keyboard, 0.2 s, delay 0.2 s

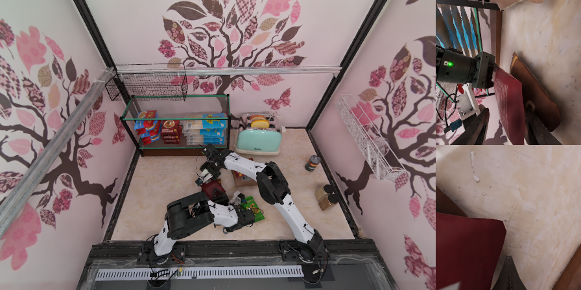R -82 857 485, -48 88 5, -69 -41 60, 0. L -14 827 368, -35 30 89, 12 95 -27, 46. Camera 883, -1 77 64, 100 1 0

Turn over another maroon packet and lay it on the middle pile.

R> d3 f1 s4 L> a4 f1 w3 k1 j1
